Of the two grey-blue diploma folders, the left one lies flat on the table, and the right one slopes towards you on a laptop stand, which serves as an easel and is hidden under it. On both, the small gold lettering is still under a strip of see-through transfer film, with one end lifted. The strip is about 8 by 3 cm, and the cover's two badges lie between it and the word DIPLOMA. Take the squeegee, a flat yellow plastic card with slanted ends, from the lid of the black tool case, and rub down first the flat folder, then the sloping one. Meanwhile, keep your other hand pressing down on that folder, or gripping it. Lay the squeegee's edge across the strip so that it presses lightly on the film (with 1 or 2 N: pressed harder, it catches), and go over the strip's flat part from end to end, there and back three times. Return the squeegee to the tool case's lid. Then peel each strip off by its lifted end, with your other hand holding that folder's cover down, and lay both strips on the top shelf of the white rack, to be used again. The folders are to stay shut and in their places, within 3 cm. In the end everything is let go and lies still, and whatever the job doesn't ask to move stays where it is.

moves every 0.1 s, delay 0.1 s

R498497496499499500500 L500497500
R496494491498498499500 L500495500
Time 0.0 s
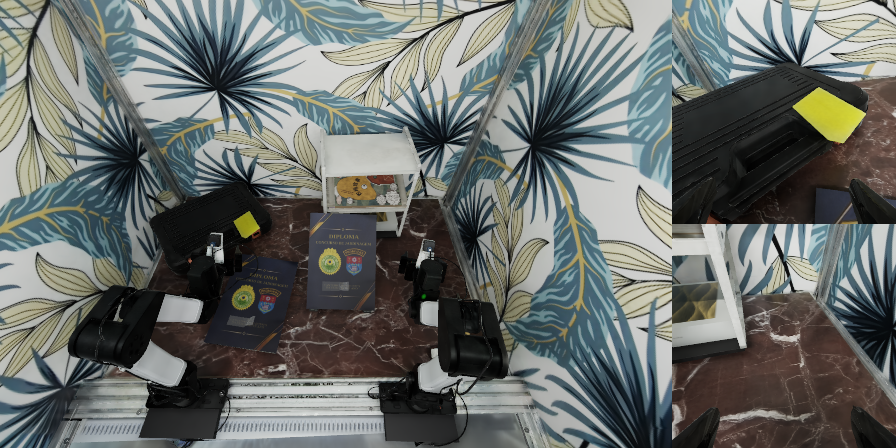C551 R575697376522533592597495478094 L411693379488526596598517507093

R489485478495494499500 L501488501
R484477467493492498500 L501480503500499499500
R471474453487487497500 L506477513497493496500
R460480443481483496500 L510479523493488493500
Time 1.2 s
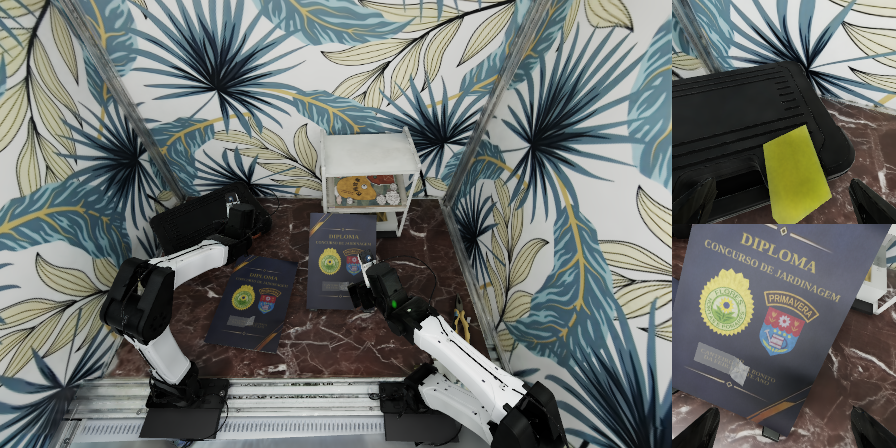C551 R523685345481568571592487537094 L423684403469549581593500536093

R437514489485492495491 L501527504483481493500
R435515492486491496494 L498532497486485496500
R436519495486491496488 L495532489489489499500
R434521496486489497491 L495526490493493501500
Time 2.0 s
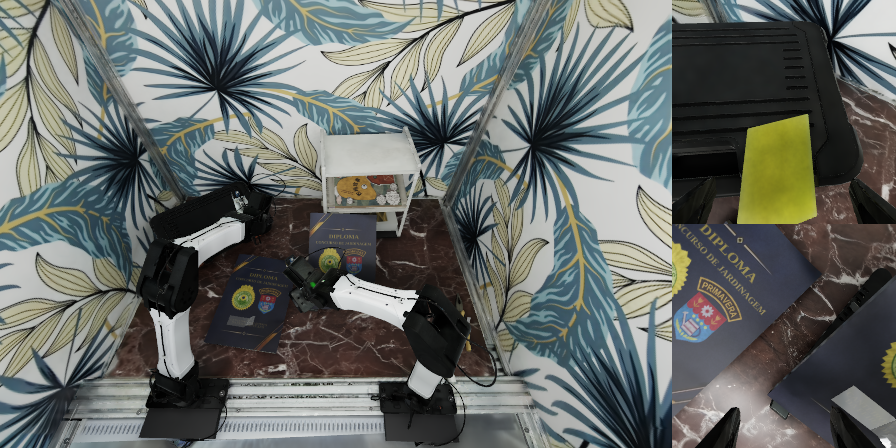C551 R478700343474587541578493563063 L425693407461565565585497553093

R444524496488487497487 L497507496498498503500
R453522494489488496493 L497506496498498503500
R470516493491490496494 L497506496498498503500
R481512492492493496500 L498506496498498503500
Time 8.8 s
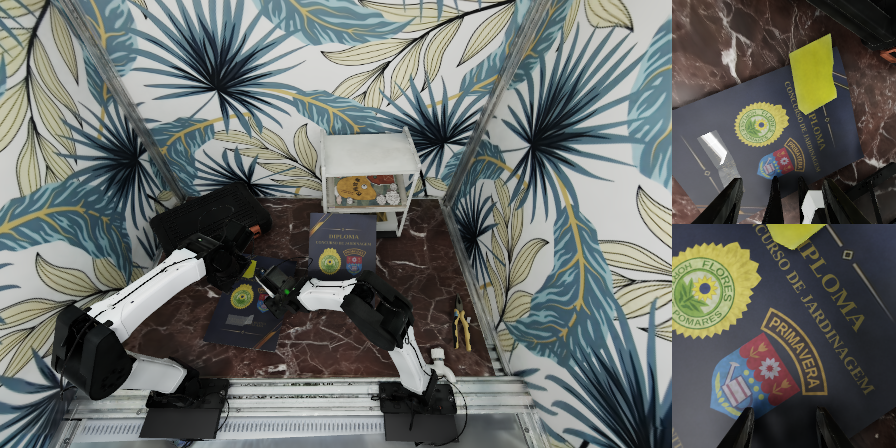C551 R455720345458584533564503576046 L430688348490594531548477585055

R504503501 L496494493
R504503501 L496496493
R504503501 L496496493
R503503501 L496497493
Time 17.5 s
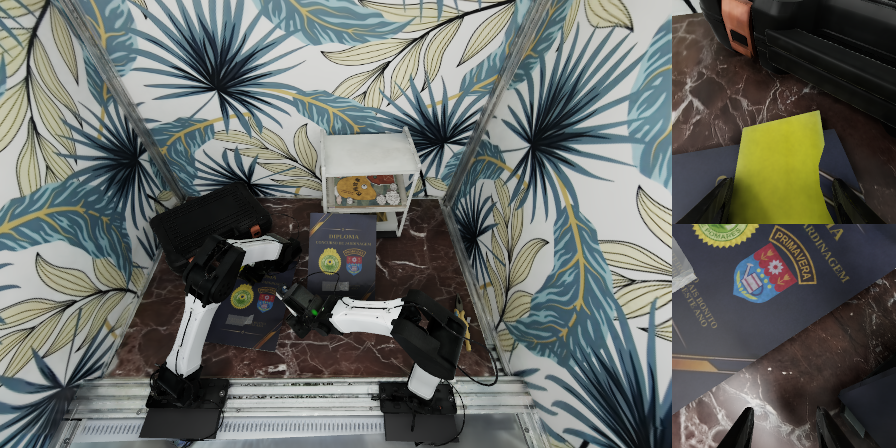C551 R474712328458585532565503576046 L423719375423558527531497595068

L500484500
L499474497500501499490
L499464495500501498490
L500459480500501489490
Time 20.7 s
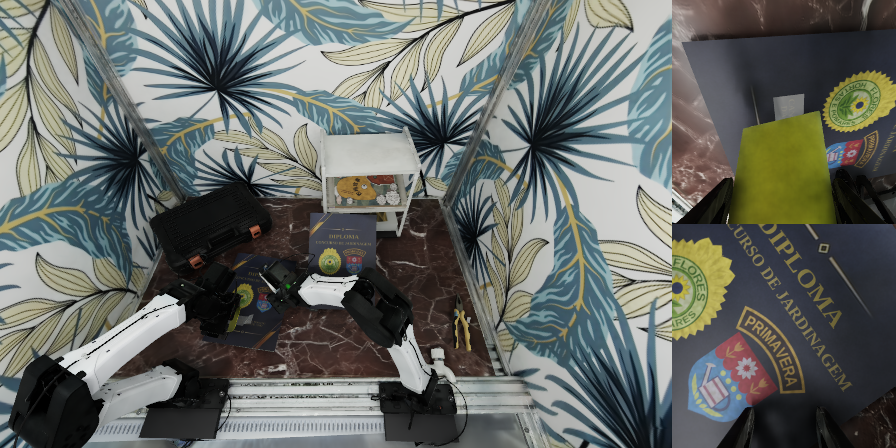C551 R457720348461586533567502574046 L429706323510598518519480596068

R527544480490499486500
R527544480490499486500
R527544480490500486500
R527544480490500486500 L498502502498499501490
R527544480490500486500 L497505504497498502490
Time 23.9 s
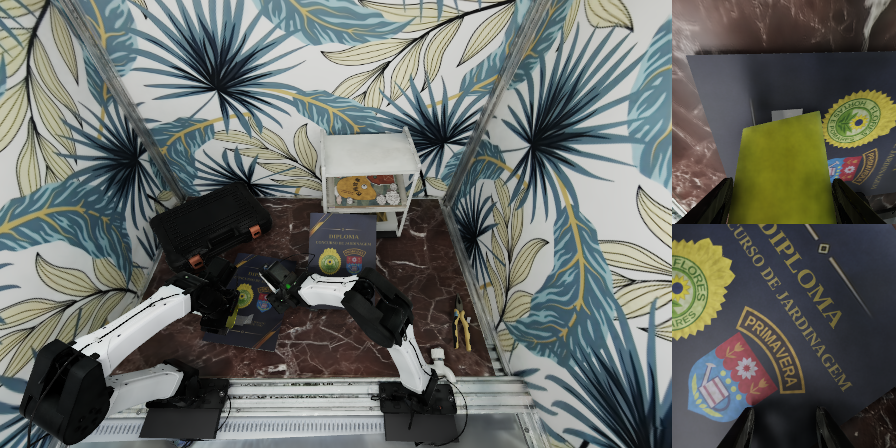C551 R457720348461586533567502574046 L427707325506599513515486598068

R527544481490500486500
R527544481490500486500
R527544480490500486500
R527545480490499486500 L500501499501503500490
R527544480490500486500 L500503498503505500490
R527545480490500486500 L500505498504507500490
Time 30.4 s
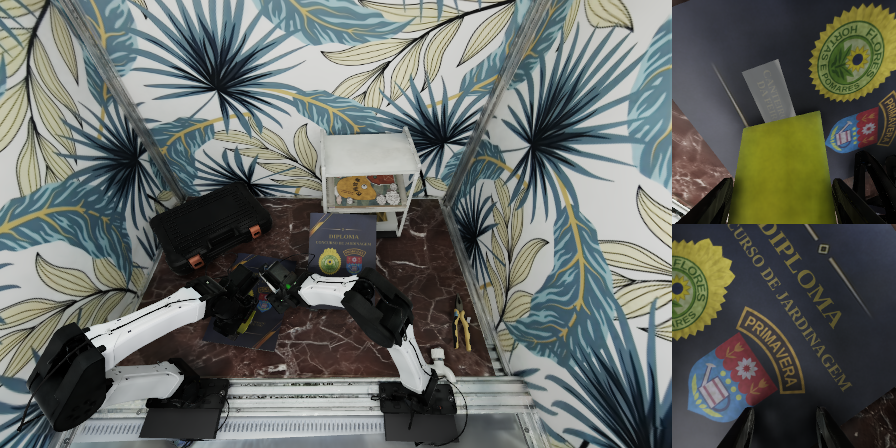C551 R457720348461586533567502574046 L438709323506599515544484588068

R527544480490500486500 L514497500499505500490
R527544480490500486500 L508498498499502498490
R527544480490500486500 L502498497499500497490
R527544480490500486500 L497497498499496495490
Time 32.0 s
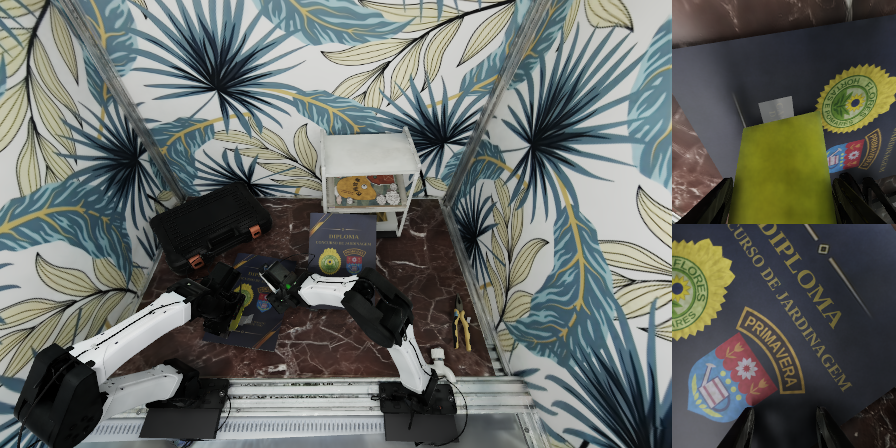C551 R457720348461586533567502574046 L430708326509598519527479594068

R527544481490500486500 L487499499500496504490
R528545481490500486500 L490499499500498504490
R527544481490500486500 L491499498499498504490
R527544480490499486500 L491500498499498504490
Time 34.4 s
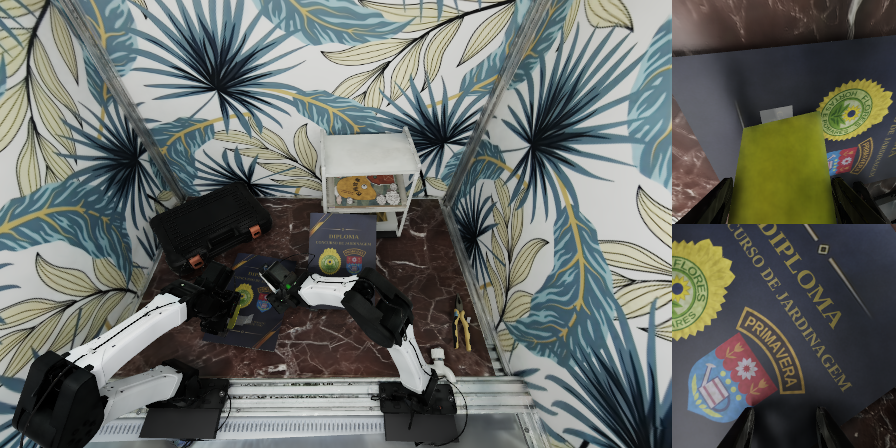C551 R457720348461586533567502574046 L428708326511597521520477595068

R528544480490500486500 L494498500500498503490
R528544480490500486500 L500497501500501503490
R528544480490500486500 L507497500500505503490
R527544480490500486500 L511497499499507503490
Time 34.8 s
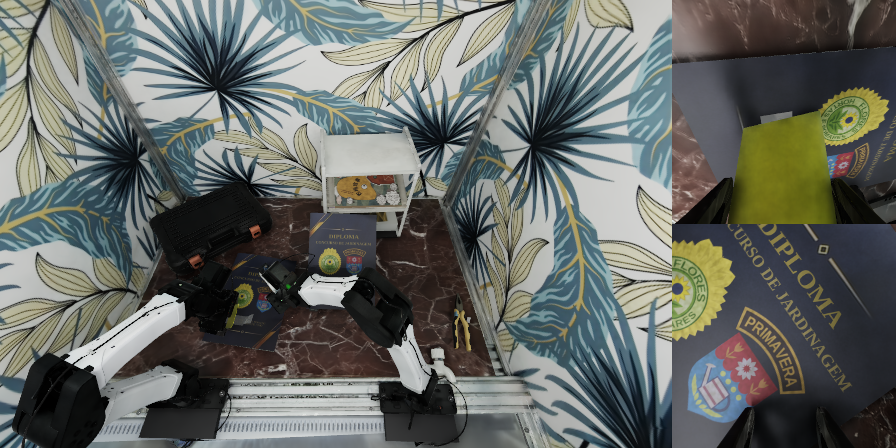C551 R457720348461586533567502574046 L427708327510597521519477596068

R527544480490500486500 L518497498499510502490
R528544480490500486500 L522497497498511501490
R528544481490500486500 L525497496498512501490
R528544480490500486500 L525498495497512501490
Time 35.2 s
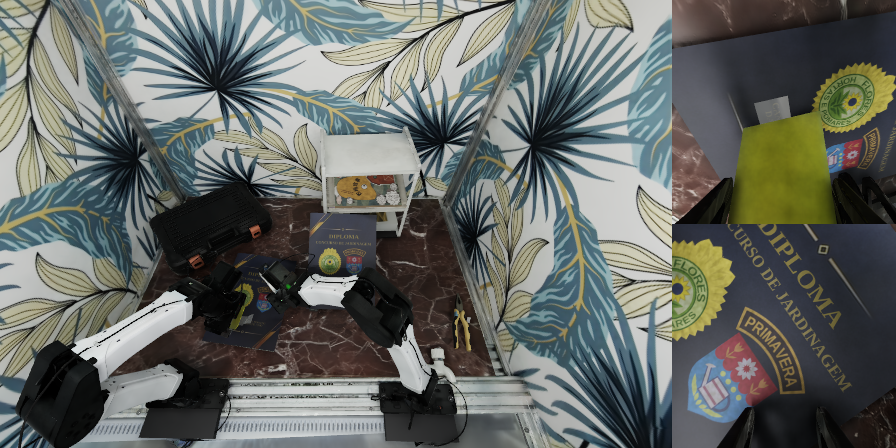C551 R457720348461586533567502574046 L432709326509598519532480593068

R527545480490500486500 L524498495497511501490
R527544480490499486500 L522498496497509500490
R528544480490500486500 L517497496498507500490
R528544480490500486500 L513497497498505499490
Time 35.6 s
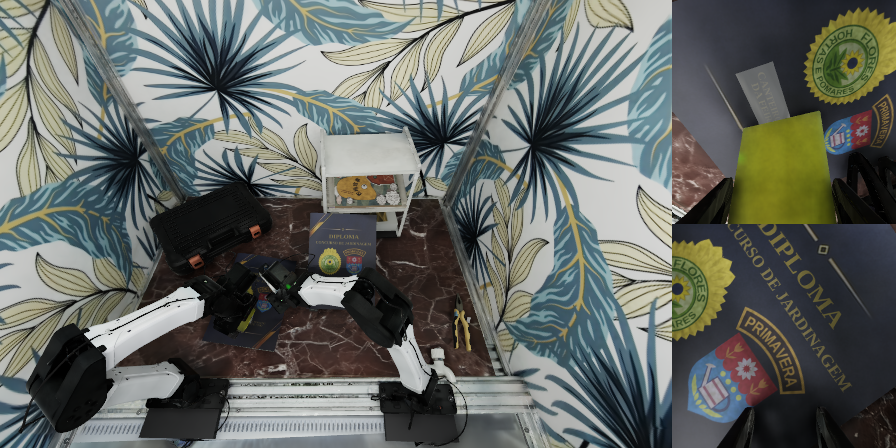C551 R457720348461586533567502574046 L438709325508598516542482589068

R527544480490500486500 L505498496499501498490
R527544480490500486500 L500499495498498497490
R527544480490500486500 L494498496499495496490
R527544480490500486500 L489498497500493496490
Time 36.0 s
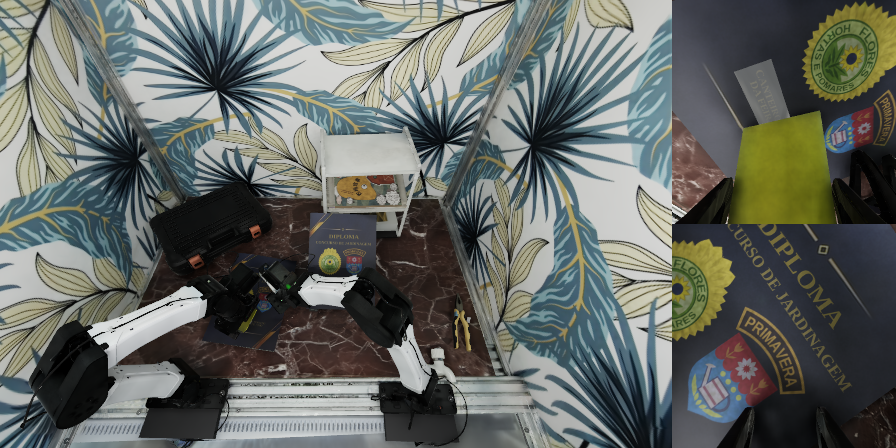C551 R457720348461586533567502574046 L438709325507598516543483589068

R528544480490500486500 L483498498500490497490
R528544480490500486500 L478498499501489498490
R528544480490500486500 L475499501501487499490
R528545480490500486500 L473500502502487500490
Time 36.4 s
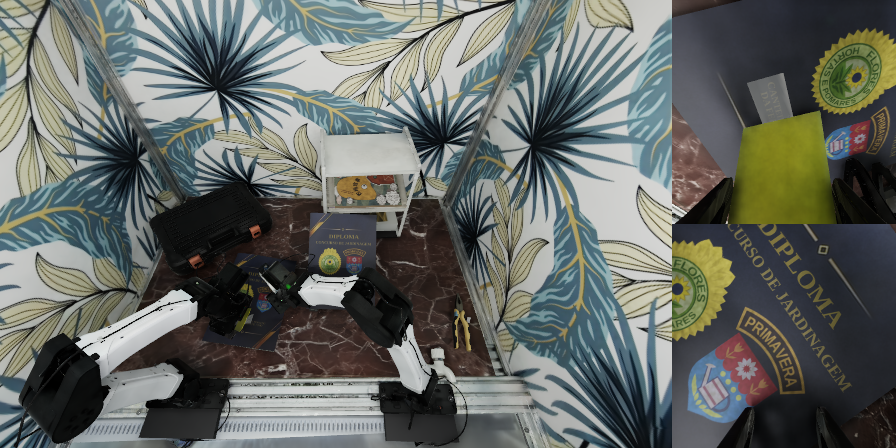C551 R457720348461586533567502574046 L434709325511598518533480592068

R527544480490500486500 L476500502501488500490
R528544480489500486500 L478499501501489501490
R528544480489500486500 L482499500501491501490
R528544480489500486500 L486500499500494502490
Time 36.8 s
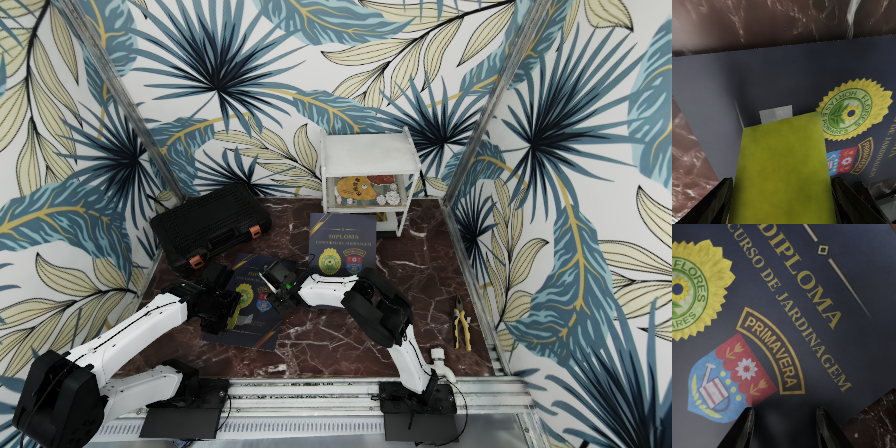C551 R457720348461586533567502574046 L427708326510597521521478595068

R527544479490499486500 L494498500500498502490
R527544479490499486500 L502496502500501502490
R527544479489499486500 L509497501500505502490
R528544480489500486500 L513497501500507502490
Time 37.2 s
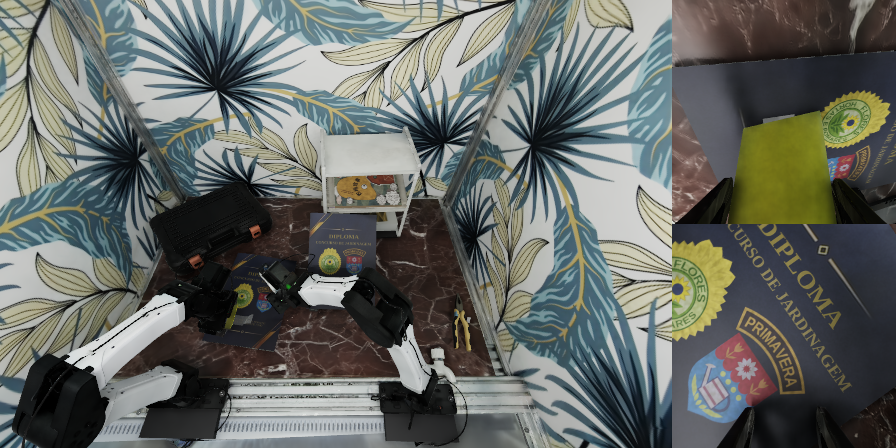C551 R457720348461586533567502574046 L426708326509597521519478596068

R528545480489500486500 L519497499499510501490
R527544479489500486500 L526496498498512500490
R527544479489499486500 L532496496497513498490
R527544479489499486500 L534497495497514497490
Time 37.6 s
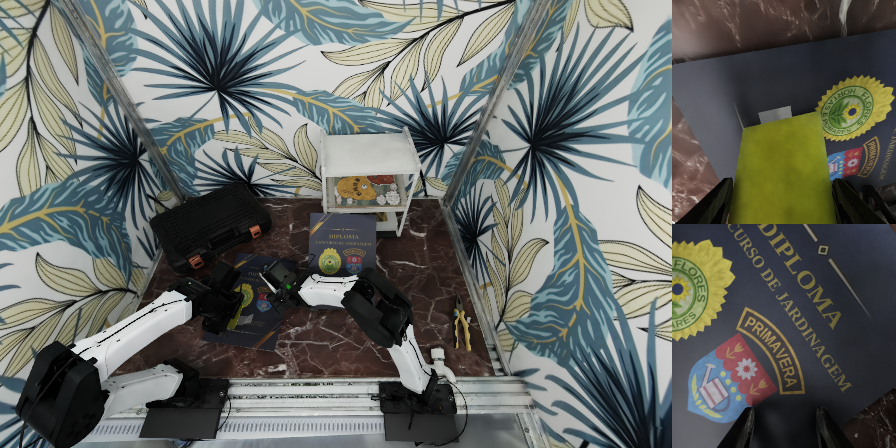C551 R457720348461586533567502574046 L430709326505598519530480593068

R527544479489499486500 L528498496497511498490
R527545479489500486500 L525499496497509498490
R527544479489500486500 L520499497498507498490
R527544480489500486500 L516498497498505498490
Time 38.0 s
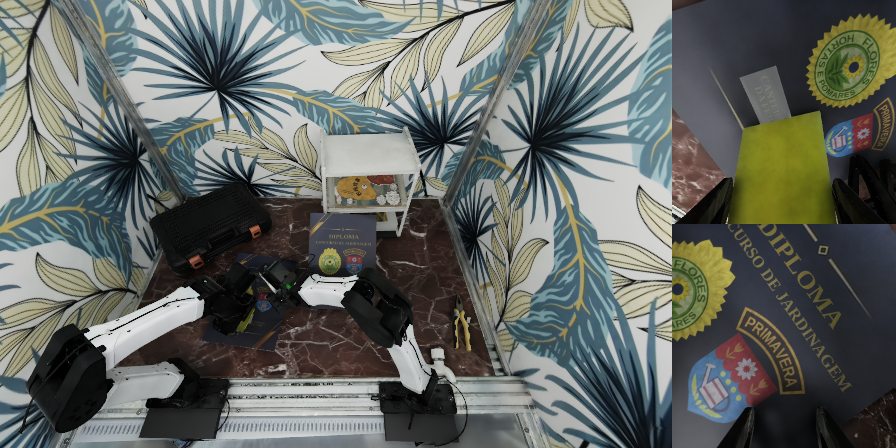C551 R457720348461586533567502574046 L437709325507599516542483589068

R527544480489500486500 L506499497499501498490
R527544480489500486500 L500499496498498497490
R527544479489499486500 L495498497499495496490
R527544479489500486500 L490498497500493496490
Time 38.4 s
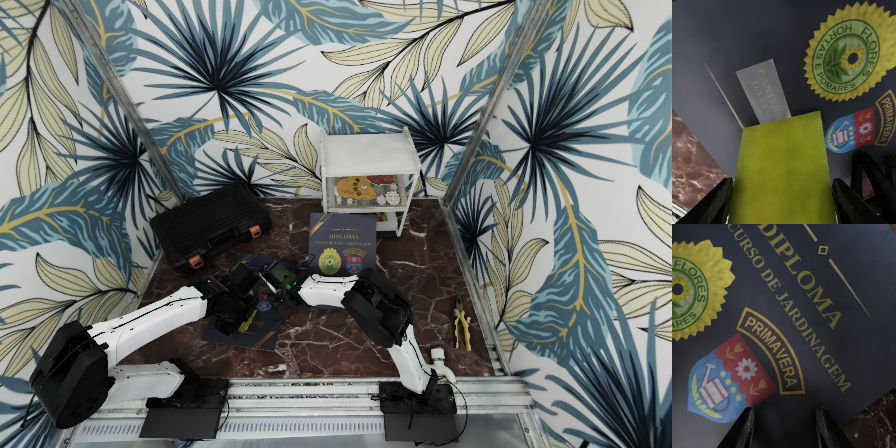C551 R457720348461586533567502574046 L438709324507599515543483589068

R527544479489500486500 L483498498500490496490
R528544480489500486500 L478498500501488498490
R527544479489499486500 L475498501501487499490
R528545479489500486500 L477500501501489500490
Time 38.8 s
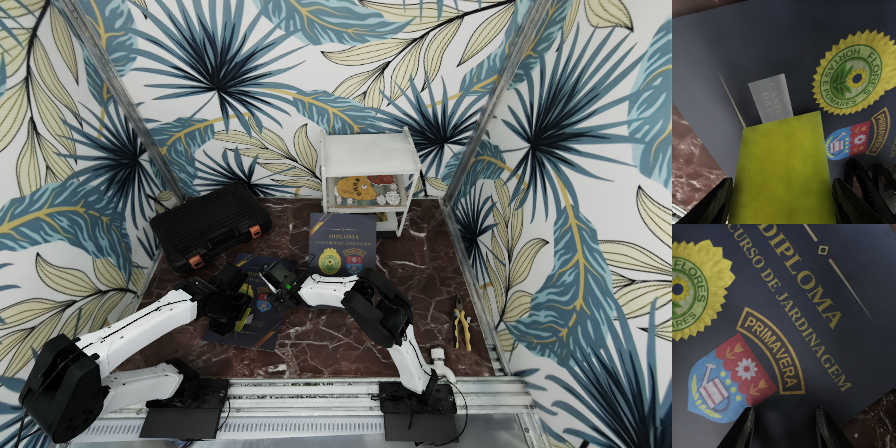C551 R457720348460586533567502574046 L434708325511598517533480592068

R527544479489500486500 L481500500501491500490
R527544479489499486500 L484501500501492501490
R527544479489499486500 L486501500501493501490
R527544479489500486500 L486501500500494502490
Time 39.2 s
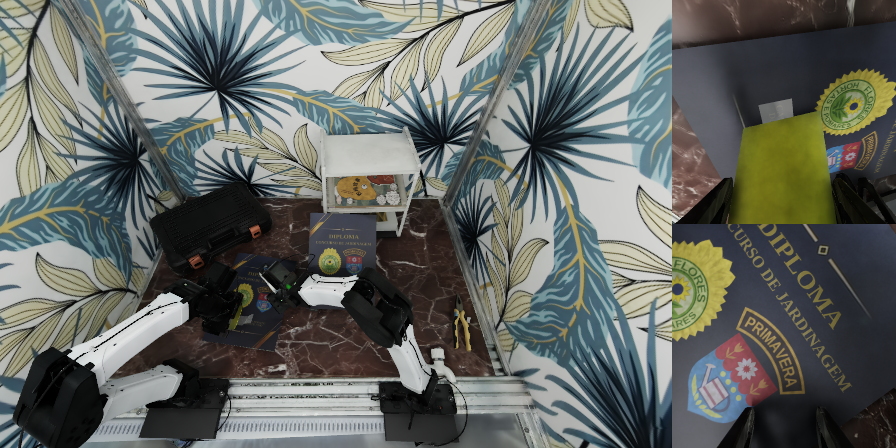C551 R457720348460586533567502574046 L429708326511597520524478595068

R527544479489500486500 L486502499500494502490
R528544479489500486500 L486501499500495503490
R527544479489500486500 L486501499500495503490
R527544479489500486500 L488500499500496503490
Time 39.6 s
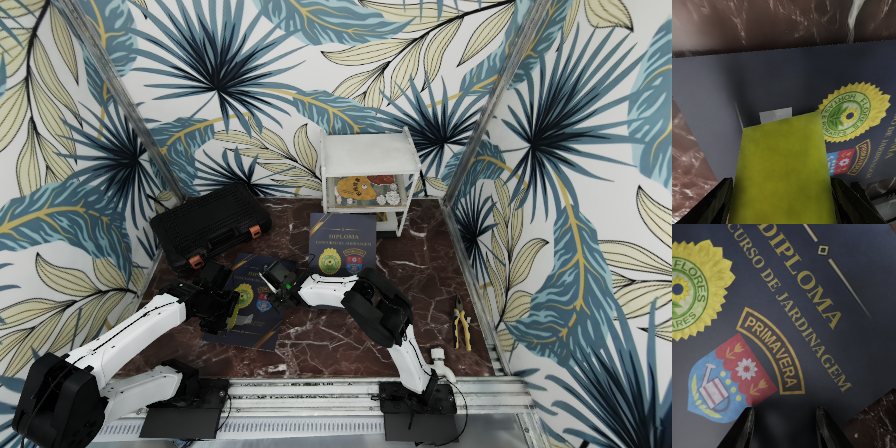C551 R457720348460586533567502574046 L427708327511597521519477595068

R527545479489499486500 L491500499500498503490
R528544479489500486500 L493500498500499504490
R527544479489500486500 L493501498500499504490
R528544479489500486500 L493502498500499503490
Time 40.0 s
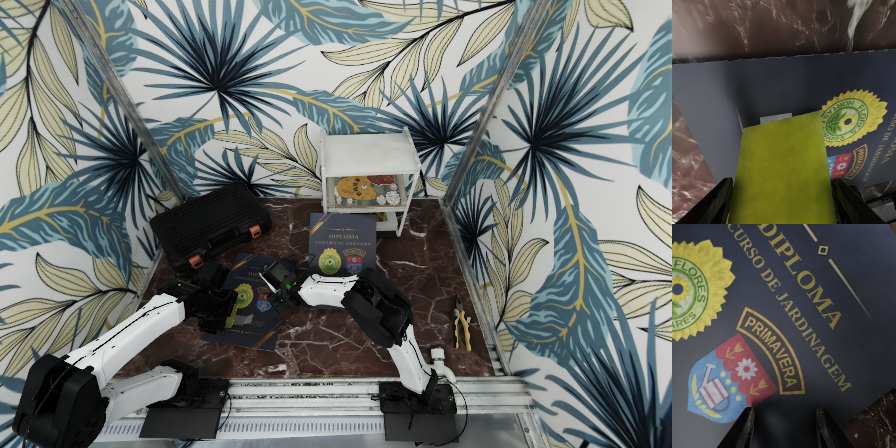C551 R457720348460586533567502574046 L426708327511597521517477596068

R528545479489500486500 L494502498500499503490
R528544479489500486500 L500500500500500500490
R528544479489499486500
R527544479489499486500
R527544479489500486500
R528545479489500486500
R527544479489500486500
R528544479489500486500
R527544479489500486500
R527544479489500486500
R527544479489500486500
R528544479489500486500
R528545479489500486500
R526541481489499486500 L500497500
R524538482489500486500 L500495500
R519527486489500486500 L500487500
R515517490489500486500 L500479500
R509501496490499487500 L501467501501502501490
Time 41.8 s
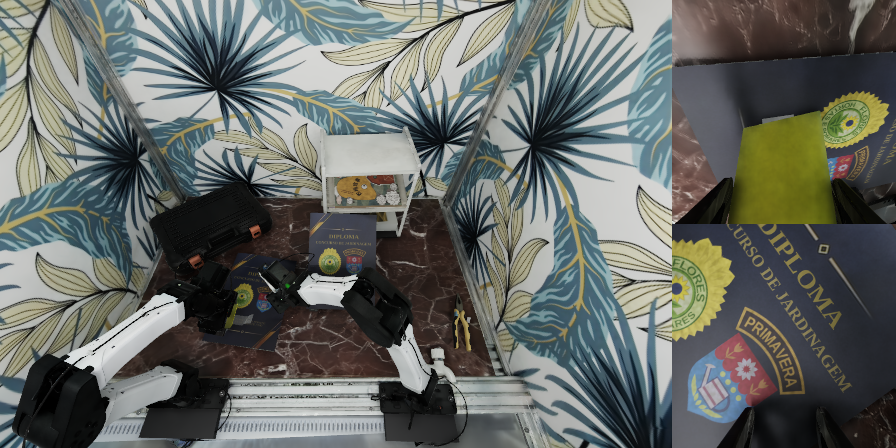C551 R457720348463588531567502574046 L426707326510598520517479596068

R503485501492500489500 L503458504502505501490
R507467498494500492500 L511456506503520505490
R512454493496500494500 L519458506503535510490
R526449487496500495500 L525467506503548515490
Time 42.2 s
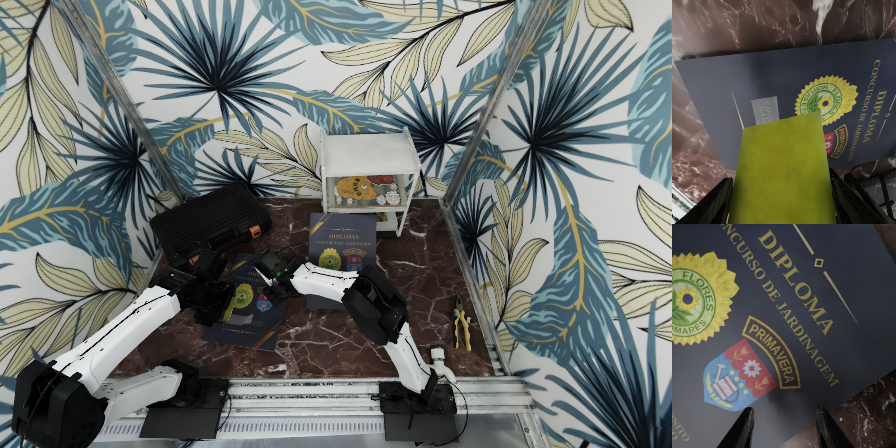C551 R457713349469591527567501574046 L428697329511597521526476594068

R533438486498501496500 L525473508504554519490
R545435494500502499500 L524477509505557520490
R557440500501504500500 L525477512506559520490
R571454504500505499500 L527479513506561520490
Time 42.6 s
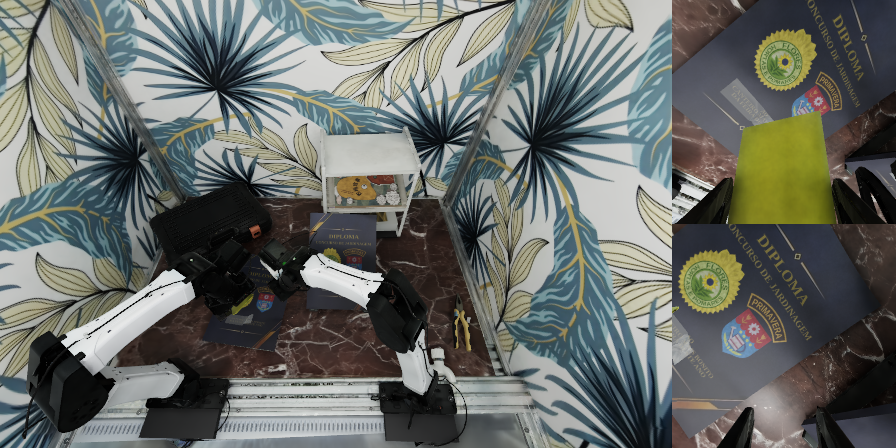C551 R466696346471592526569501573046 L439690330508598518573482566068

R579467503498505497500 L529480514507561520490
R579474504498504496500 L532483513507562521490
R576475505498503497500 L534484513507562521490
R571476513499503498490 L537486514506562521490
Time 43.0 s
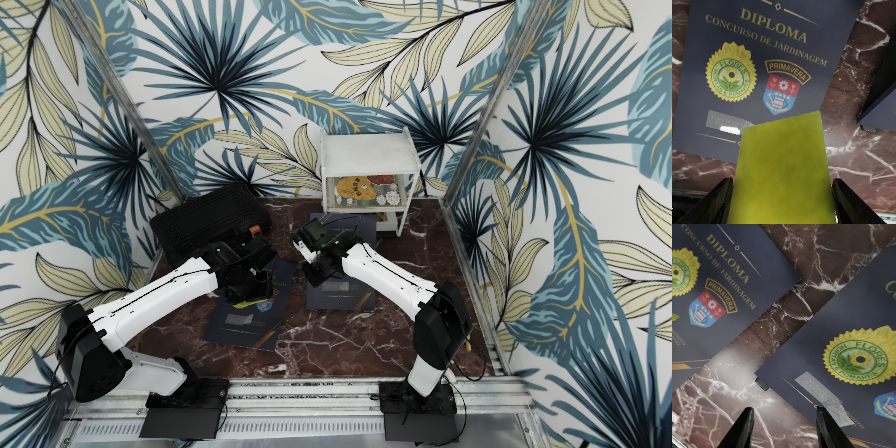C551 R494681351474592530576500565046 L451686333501598519600498502068

R568478519499503498490 L539487514506562521490
R560484531499502498479 L541489514506562521490
R552485540499501499484 L542490513506562521490
R541491546500500500480 L543491513506562521490
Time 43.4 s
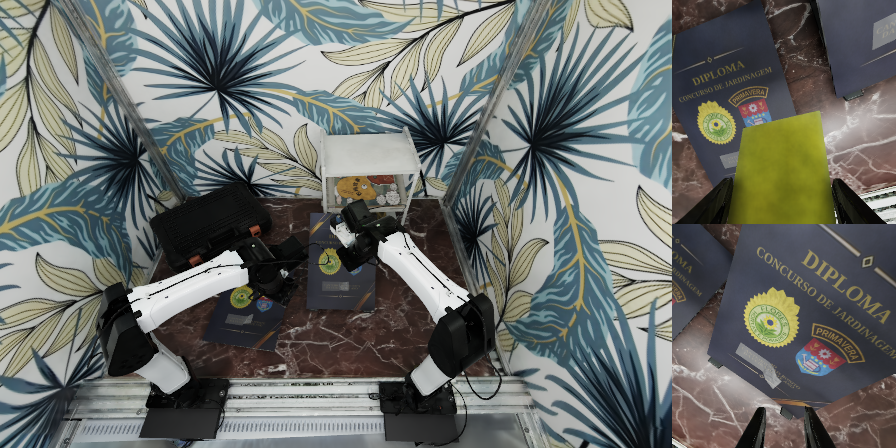C551 R514675359478592532582499558025 L464685336496597522586514451068

R534503546499499500488 L544490513506562521490
R520519528497497500494 L544492513505562521490
R508525514498496500500 L544493514505561521490
R498521504499496501500 L537501517505555519490
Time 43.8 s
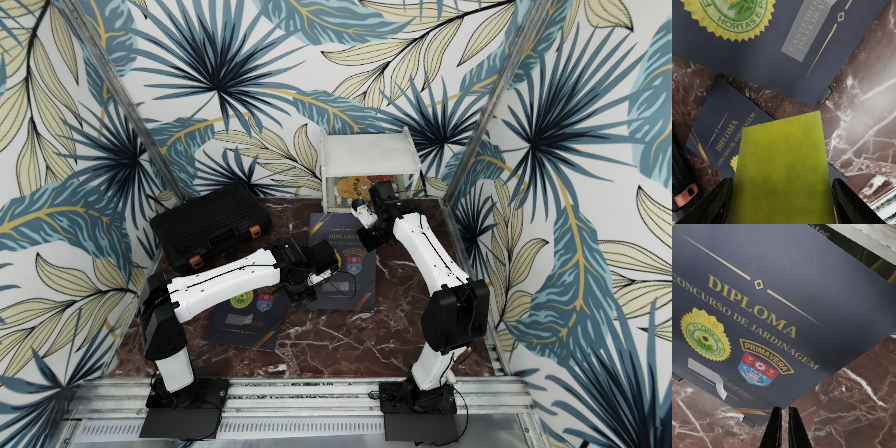C551 R527676373480592533584499554008 L478684339494596528538528412068

R494518502500496501500 L531508520505548517490
R495510503501497501500 L521512520504535513490
R495505504 L517511520505525508490
R496503503 L514505517505516503490
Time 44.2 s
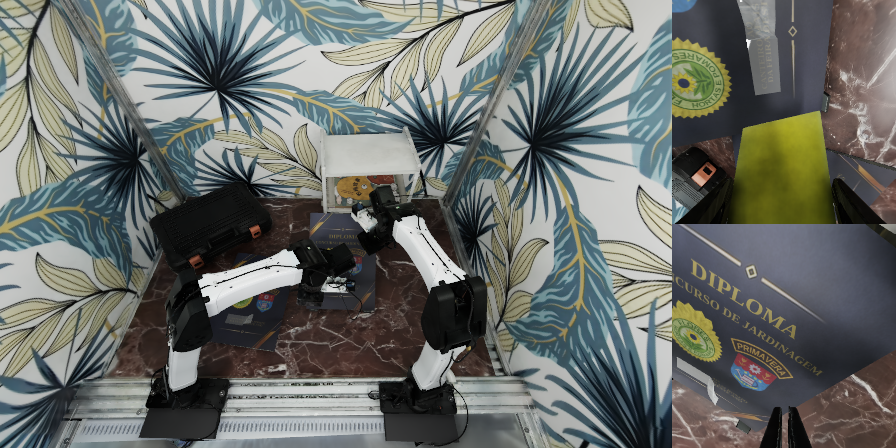C551 R527681373480593532583499556007 L486690342490595531491530405068

R496503501 L511500515505510500490
R496503500 L508499511504506499490
R496503500 L506499509503503499490
R497502500 L504500507503501499490
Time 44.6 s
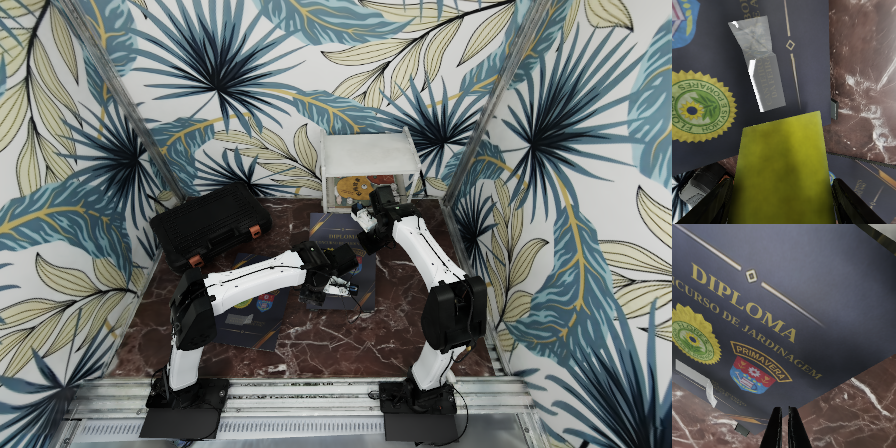C551 R527681373479592532583499556007 L488691344492594533479531407068

R497502500 L503500507
R498502500 L503500506
R498503500 L503499506
R499503500 L502499506
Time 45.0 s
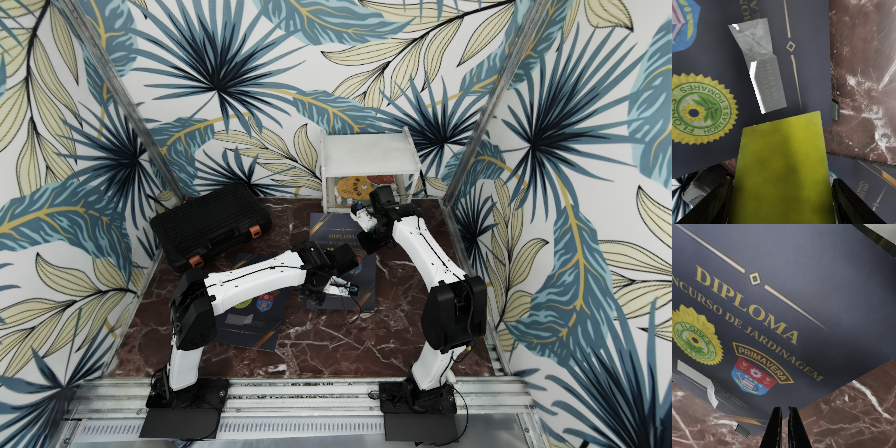C551 R527681374478592533582499557007 L489691345493594534479532408068

R499503499 L502499504
R500502500 L501498503
L502498502
L502498501
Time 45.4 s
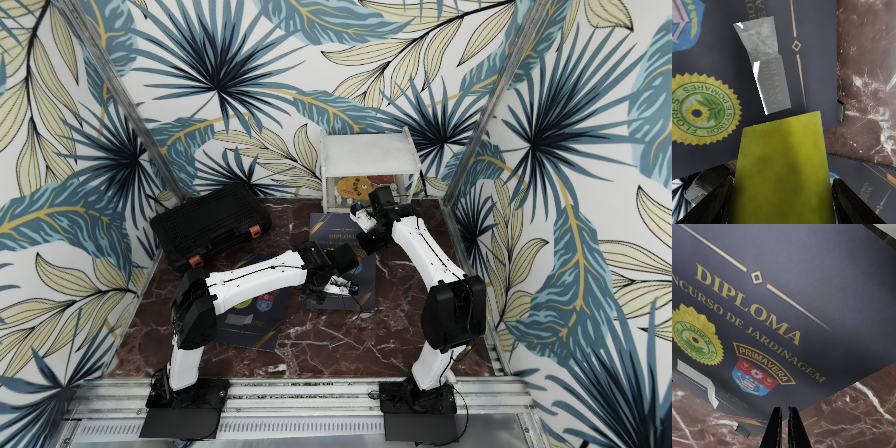C551 R526681373478592532582500557007 L489691346492593535479533408068

L501498500
L501498500
L501498500
L501498500
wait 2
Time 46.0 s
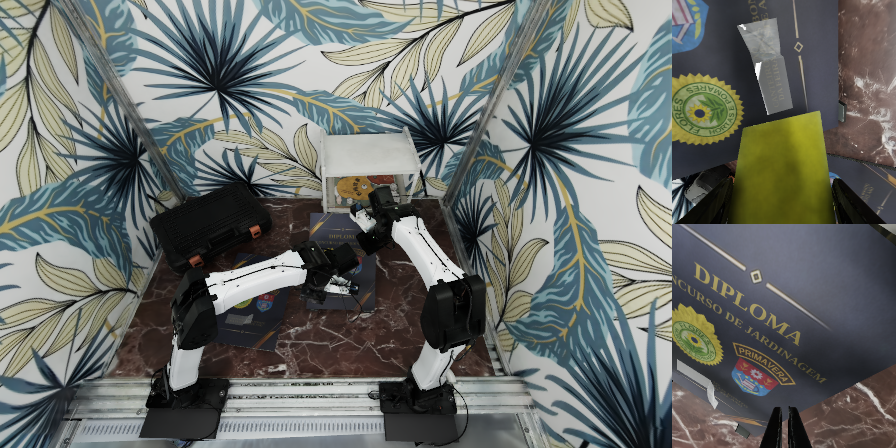C551 R526682373478592532582500557007 L489691346493593536480534408068

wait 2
R500501500
R500504500
R501511501
R502519502
R502528501 L500500500
R503532502 L500501500
